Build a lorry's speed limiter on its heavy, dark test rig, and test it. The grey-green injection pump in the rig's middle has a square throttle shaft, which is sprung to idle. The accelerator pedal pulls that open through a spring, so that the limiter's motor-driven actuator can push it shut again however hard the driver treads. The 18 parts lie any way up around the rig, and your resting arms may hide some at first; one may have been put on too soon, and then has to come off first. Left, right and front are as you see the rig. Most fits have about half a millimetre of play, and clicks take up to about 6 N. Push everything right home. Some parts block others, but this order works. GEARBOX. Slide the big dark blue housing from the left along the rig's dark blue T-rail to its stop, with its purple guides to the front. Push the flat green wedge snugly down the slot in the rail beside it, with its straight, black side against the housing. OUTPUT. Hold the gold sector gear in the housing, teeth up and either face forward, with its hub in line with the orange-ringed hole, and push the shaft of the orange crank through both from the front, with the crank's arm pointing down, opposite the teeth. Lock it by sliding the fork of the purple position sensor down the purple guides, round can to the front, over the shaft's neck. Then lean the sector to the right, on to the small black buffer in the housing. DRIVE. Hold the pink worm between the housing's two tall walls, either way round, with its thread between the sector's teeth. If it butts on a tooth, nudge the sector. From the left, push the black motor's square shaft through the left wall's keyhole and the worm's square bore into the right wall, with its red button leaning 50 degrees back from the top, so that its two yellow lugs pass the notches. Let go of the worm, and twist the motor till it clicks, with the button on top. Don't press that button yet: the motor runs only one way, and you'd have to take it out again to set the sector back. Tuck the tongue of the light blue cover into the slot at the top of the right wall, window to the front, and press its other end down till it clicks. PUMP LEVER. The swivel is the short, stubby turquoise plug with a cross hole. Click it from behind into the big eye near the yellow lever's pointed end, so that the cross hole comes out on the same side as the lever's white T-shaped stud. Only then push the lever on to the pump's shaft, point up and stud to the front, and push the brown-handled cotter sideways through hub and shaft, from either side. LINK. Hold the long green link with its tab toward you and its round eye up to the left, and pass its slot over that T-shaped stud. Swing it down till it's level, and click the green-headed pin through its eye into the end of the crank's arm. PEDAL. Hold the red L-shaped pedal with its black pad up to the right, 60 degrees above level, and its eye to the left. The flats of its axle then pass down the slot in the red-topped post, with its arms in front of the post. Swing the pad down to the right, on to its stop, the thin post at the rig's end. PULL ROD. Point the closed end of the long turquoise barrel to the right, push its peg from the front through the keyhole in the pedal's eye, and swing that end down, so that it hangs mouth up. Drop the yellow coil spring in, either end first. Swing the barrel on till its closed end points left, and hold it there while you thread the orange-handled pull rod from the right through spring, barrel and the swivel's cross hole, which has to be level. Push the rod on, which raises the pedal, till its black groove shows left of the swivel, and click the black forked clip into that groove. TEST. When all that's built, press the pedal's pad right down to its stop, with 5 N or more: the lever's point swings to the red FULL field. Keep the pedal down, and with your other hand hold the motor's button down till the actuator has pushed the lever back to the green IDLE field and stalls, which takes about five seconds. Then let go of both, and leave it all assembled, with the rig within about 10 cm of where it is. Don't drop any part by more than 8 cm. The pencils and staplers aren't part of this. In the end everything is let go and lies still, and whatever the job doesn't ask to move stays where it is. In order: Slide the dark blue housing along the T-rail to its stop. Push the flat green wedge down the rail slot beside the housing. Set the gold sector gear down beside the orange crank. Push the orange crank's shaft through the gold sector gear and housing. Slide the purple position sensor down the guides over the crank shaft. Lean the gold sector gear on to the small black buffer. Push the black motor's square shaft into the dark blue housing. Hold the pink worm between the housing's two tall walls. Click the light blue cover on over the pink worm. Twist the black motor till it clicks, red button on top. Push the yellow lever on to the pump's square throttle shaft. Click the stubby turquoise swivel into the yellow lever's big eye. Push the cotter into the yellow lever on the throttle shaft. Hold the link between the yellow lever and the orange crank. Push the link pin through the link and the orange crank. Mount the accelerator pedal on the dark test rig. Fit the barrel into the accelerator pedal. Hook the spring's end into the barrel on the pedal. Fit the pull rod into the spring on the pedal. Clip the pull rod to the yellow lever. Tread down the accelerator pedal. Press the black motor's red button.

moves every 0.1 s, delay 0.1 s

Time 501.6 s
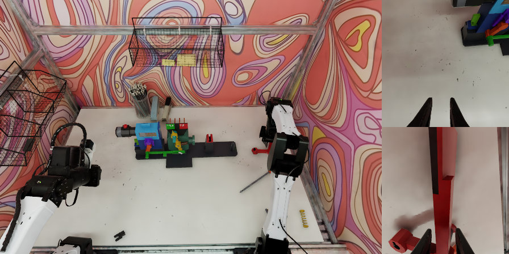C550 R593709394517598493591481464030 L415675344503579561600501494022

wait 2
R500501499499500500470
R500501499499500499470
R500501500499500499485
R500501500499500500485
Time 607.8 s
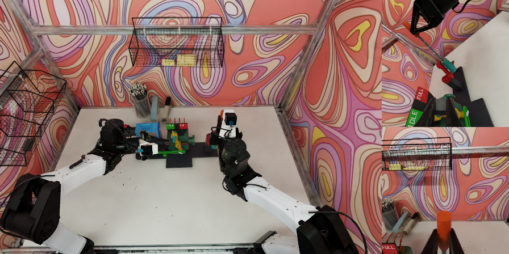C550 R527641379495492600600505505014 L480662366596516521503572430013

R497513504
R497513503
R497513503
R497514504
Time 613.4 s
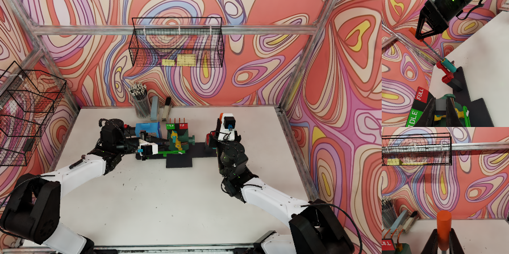C550 R527645380496491600600505505014 L480662366596516521503572430013

R498508503498500498490
R500504502500500500490
R500502501
R500501501
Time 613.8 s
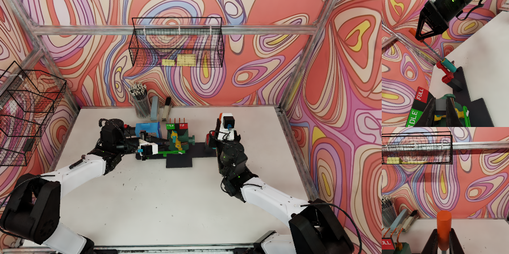C550 R527646380495492600600504505014 L480662366596516521503572430013

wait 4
R500502501502500500490
R500502501503500501490
R499506501
R498510500
R499511500
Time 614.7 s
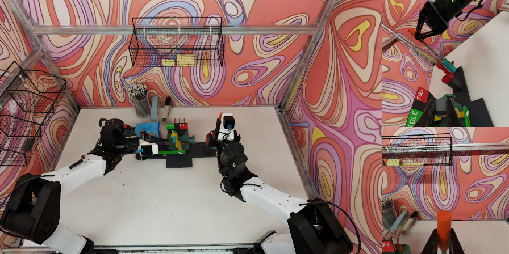C550 R527645381496491599600505505014 L480662366596516521503572430013

R499512501500500499490
R499513501
R499514501499499499490
R499513501
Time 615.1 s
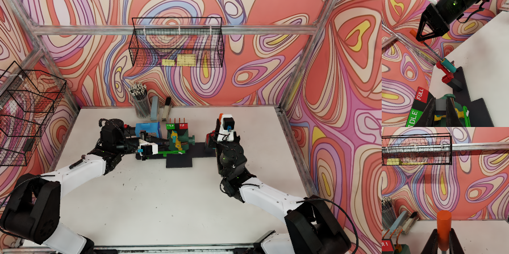C550 R527647381496490599600505505014 L480662366596516521503572430013

R499511500
R499509499
R499509499
R499509499
R499509499
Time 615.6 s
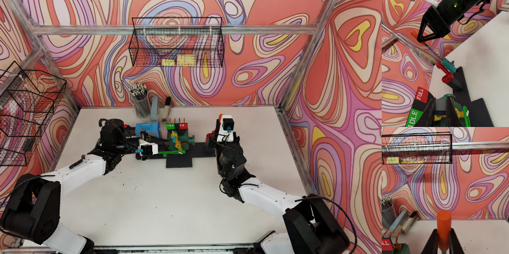C550 R527647381496490599600505505014 L480662366596516521503572430013

R499508500
R499506501
R499505501
R500504500
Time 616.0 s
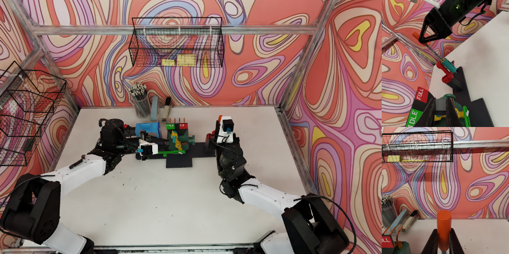C550 R526649381495490599600504506014 L480662366596516521503572430013

R500502500
hold
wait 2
R503506502496499505490
R506511503493498512490
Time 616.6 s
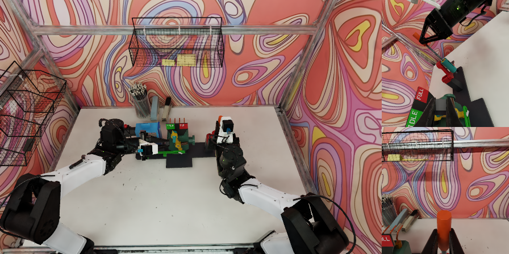C550 R526649381495491599600505506014 L480662366596516521503572430013

R510511504491498519490
R514508503492498524490
R515503502494497527490
R515502501496497528490
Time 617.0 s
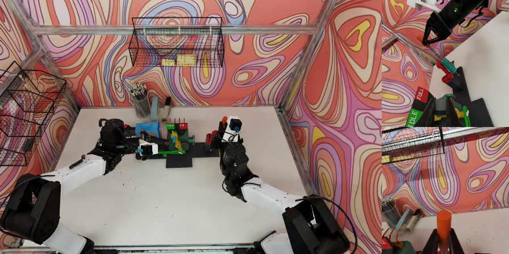C550 R531652383496496600598522505014 L480662366596516521503572430013

R514504499498497528490
R514504498500497529490
R513506497500497529490
R512506497501497529490
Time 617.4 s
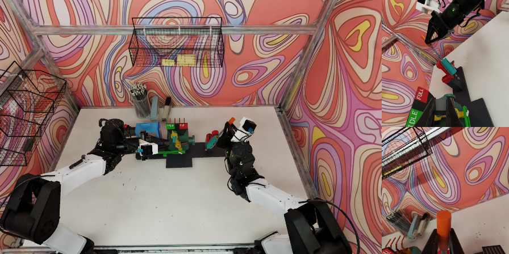C550 R537655383496498600588547504014 L480662366596516521503572430013

R510507498501497529490
R508508498501497529490
R506510499501497529490
R504511499501496529490
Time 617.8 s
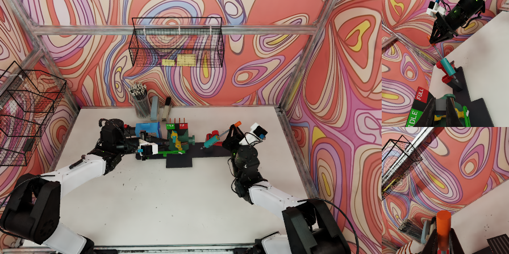C550 R542659383498498600573569503014 L480662366596516521503572430013

R503512499501496529490
R501511500502496530490
R499510500502497530490
R498511500502497530490
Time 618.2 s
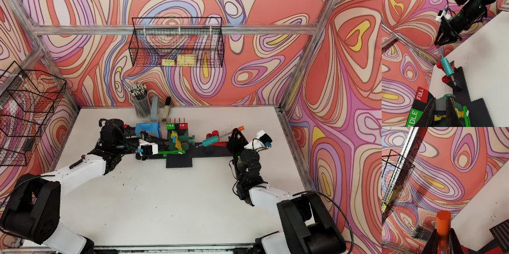C550 R544665383498499600551586502014 L480662366596516521503572430013

R498508499503498529490
R496508499503498529490
R495508499503499529490
R495508499503500528490
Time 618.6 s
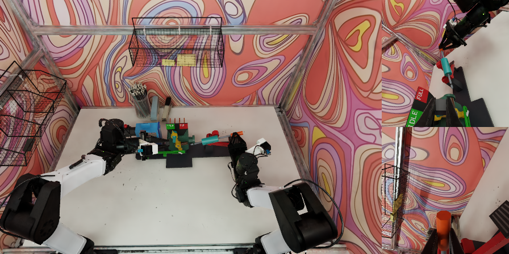C550 R544671383498500600526597501014 L480662366596516521503572430013

R491507498502500524490
R488507498501501521490
R485505498501501515490
R484504498501502510490
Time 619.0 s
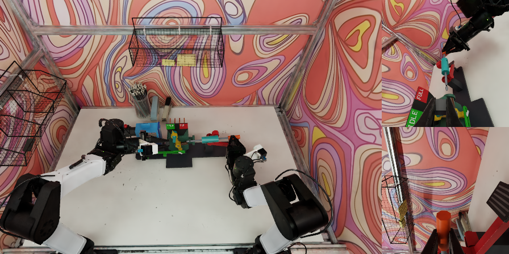C550 R542675383498500600506600500014 L480662366596516521503572430013

R483501499501501505490
R482500500
R480499500500498500490
R480499501500497499490
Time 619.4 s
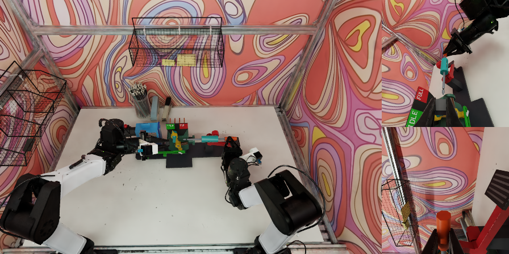C550 R538677382500499600497600501014 L480662366596516521503572430013

R485499501499497499490
R487499501499497499490
R489500501
R490499501
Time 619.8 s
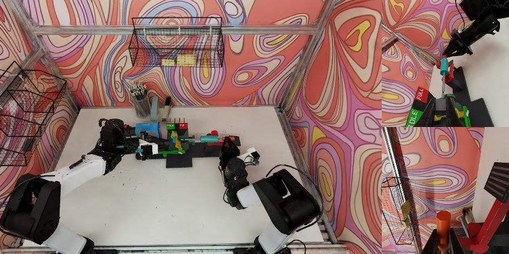C550 R536677382500499600497600501014 L480662366596516521503572430013

R490499501
R490499501
R492500501
R496500501
hold
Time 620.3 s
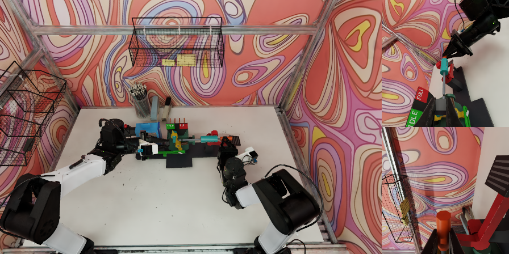C550 R534677383498500600497600500014 L480662366596516521503572430013

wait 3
R501499500500502499490
R502500500500504498490
R501500500500505498490
R501500500500505499490
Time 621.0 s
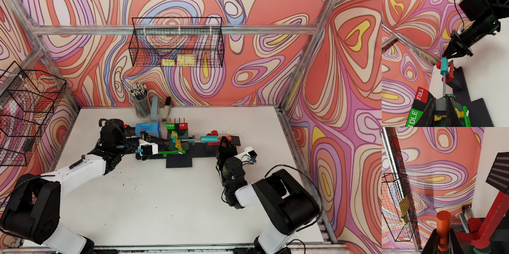C550 R533676383497500600498600500014 L480662366596516521503572430013

R500500500500504499490
R500500501501504500490
R501500501501503500490
R503500501501503500490
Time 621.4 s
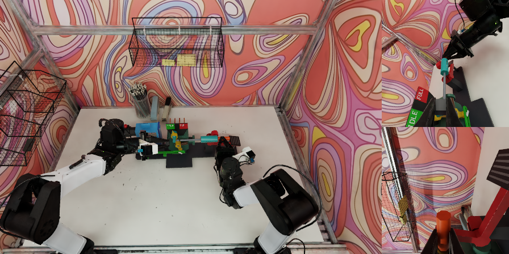C550 R531676382499500600499600500014 L480662366596516521503572430013

R504500501501503500490
R504500501501503500490
R504500501
R504500501
R504500501
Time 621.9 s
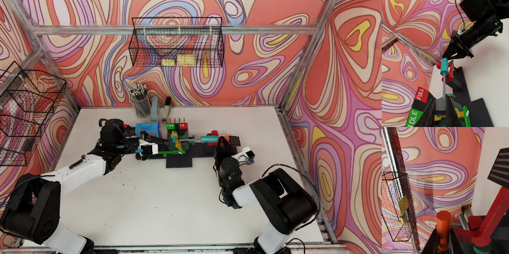C550 R531676382499500600500600500014 L480662366596516521503572430013

R503500500
R502500500
hold
hold
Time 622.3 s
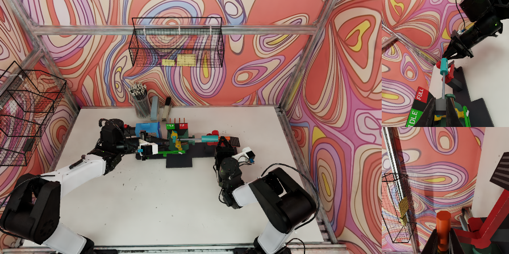C550 R532676383501500600500600500014 L480662366596516521503572430013

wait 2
R501499500500501500490
R499499500
R498499500
R497499501500501500490
R495499501
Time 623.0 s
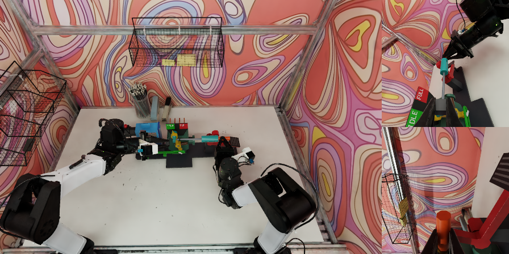C550 R532676382502500600500600500014 L480662366596516521503572430013

R494500501
R494501501
R496501500
R497501500
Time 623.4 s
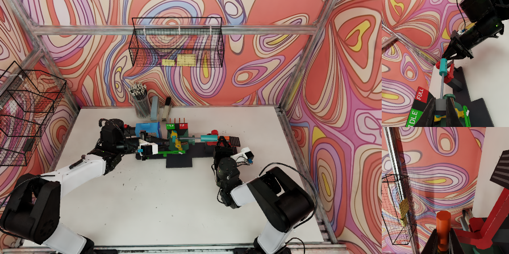C550 R531676383503499600500600501014 L480662366596516521503572430013

R497502500
R497502500
R497502500
R497502500
R497501500
R498502500
R498502501
R498502500
R500501501500499499490
R502500502
R502500501
R503500501
R504501501
R505502501
R504502501
R502502500
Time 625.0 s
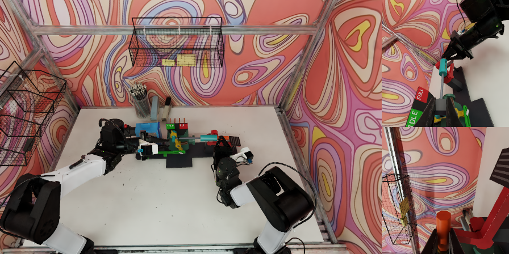C550 R531676383503499600500600501014 L480662366596516521503572430013

R503502500
R503502500
R503502500
R502502500
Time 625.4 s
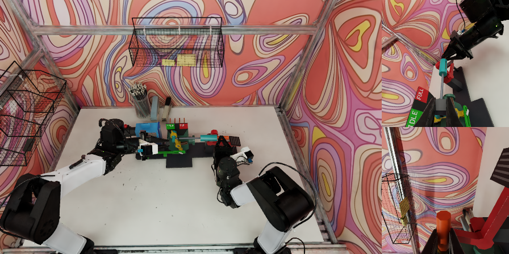C550 R531676383502499600500600501014 L480662366596516521503572430013

R502502499
R502502499
R502502499
R502502499
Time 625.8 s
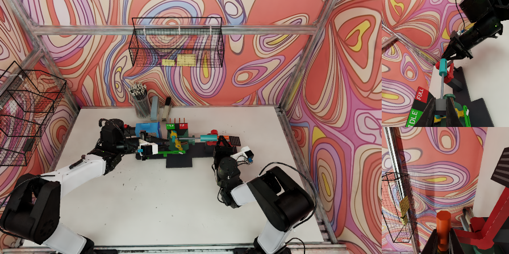C550 R531676383501498600500600502014 L480662366596516521503572430013

R502502499
R502502499
R502501500
hold
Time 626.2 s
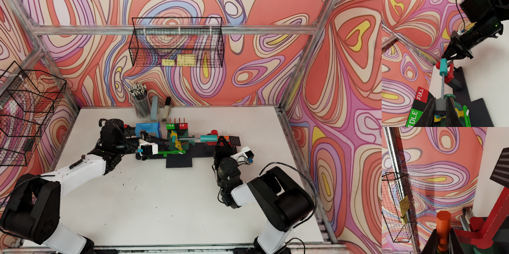C550 R531676383501498600500600502014 L480662366596516521503572430013

R498501500500499500490
R494500499
R493501499
R492501500
R492501500
R491501500
R490501500
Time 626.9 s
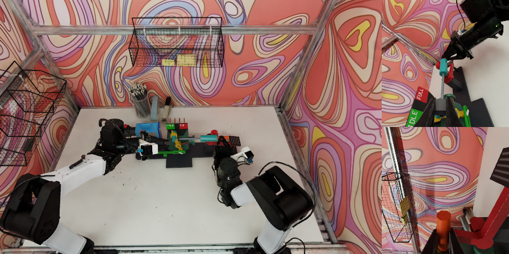C550 R531676383501498600500600502014 L480662366596516521503572430013

R489501500
R487501500
R486500501
R486500501
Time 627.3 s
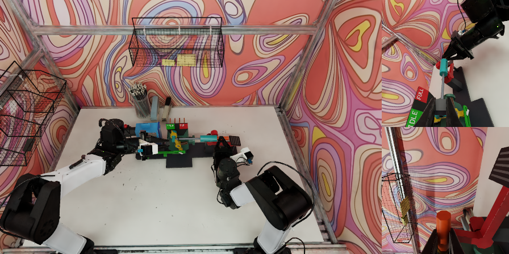C550 R531676382502498600500600502014 L480662366596516521503572430013

R486500502
R486500502
R486500502
R486500502
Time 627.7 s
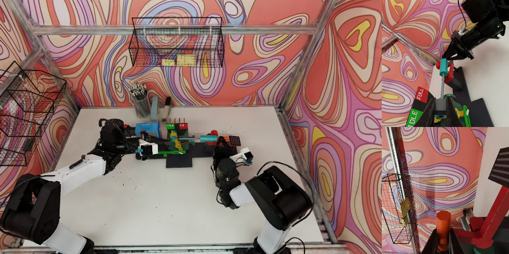C550 R531676382503498600500600502014 L480662366596516521503572430013

R486500502
R486500502
R486500502
R486500502
R486500502
R489500503500498500490 L500498504498500501490
R492499503 L499495508497501501490
R493499503 L498487516497501501490
R495499503500497500490 L497483522497501501490
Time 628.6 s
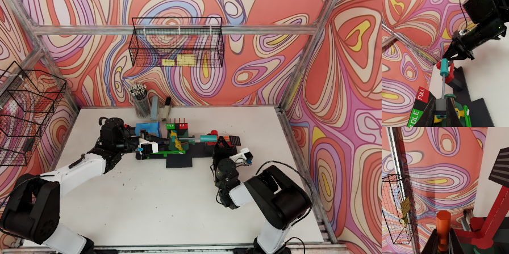C550 R531676382504497600500600503014 L480661366596517521503571430013

R497499503500497500490 L498484525496501501490
R499499503500497500490 L498487524496501501490
R501499503500497500490 L499488522497501501490
R503500502 L499489520499501500490
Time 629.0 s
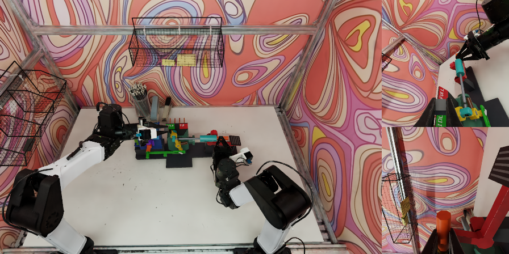C550 R530676383503497600500600503014 L479651375596516523505573431013

R505501501 L500496513
R506501501 L500503507
R506501500 L501507503497502501490
R506502500 L501507502497502501490
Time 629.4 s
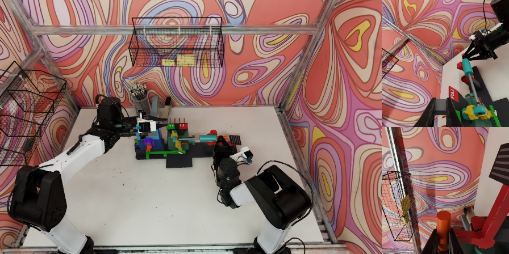C550 R530676383500497600500600503014 L478648379596515523505573432013

R506501499 L501506502
R506501499 L501505502
R505502499 L500504502
R505502499 L500503501
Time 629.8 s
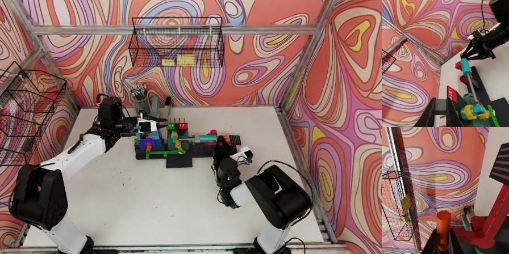C550 R530676383500497600500600503014 L479649379596516522504572431013

R505502499
R505501500
R503501499
hold
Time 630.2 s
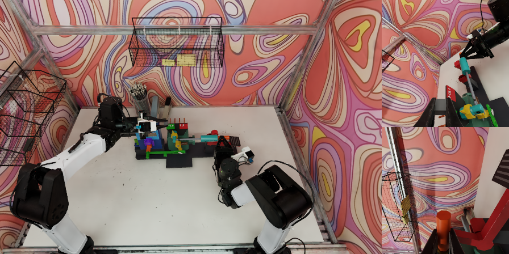C550 R531676383500497600500600503014 L479649379596516521503572430013

hold
hold
hold
R498500500
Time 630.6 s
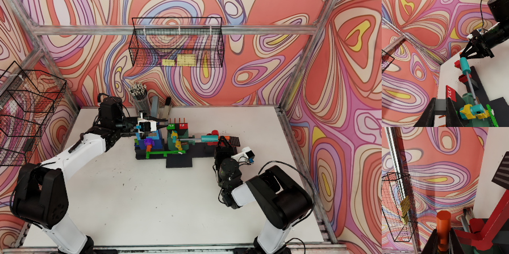C550 R532676383500497600500600503014 L479649379596516521503572430013

R496500499
R496500499500500500490
R496500499
R495500499
R494500499500499500490
R495500500
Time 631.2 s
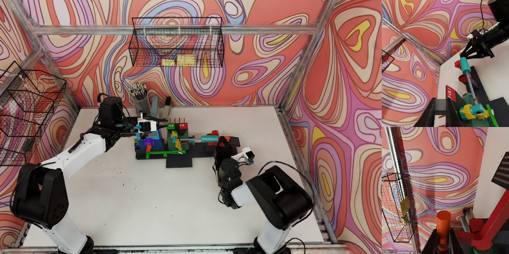C550 R532676383501497600500600503014 L479649379596516521503572430013

R495500500
R495500500
R495500500
R495500500
R496500500
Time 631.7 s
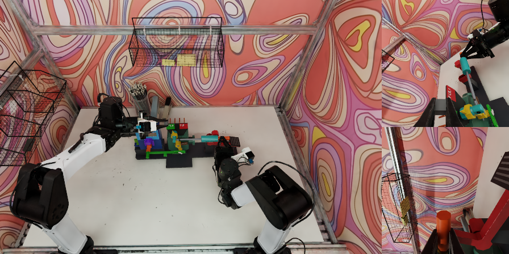C550 R532676383501497600500600503014 L479649379596516521503572430013

R496499500
R496499500
R495499500
R495499500
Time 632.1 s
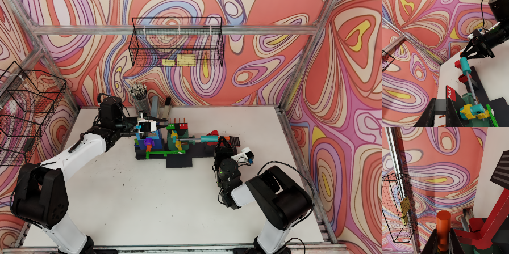C550 R531676383501497600500600503014 L479649379596516521503572430013

R496500500500498500490
R497500500
R497500500
R496500499
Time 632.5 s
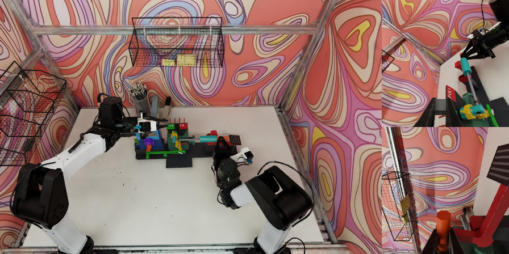C550 R530676382501497600500600503014 L479649379596516521503572430013

R496500499
R496500500
R497500500
R497500500
R497500500
R497500500
R497500500
R497500500
R497500500
R497500501
R495500501
R493499500
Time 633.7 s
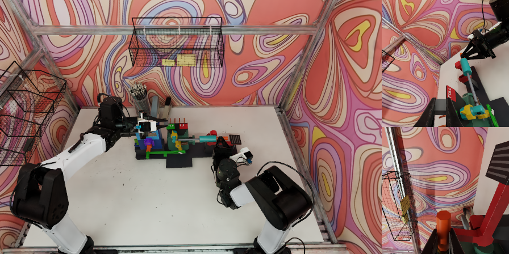C550 R530676382501497600500600503014 L479649379596516521503572430013

R491500500
R491500500
R490500499
R489501499
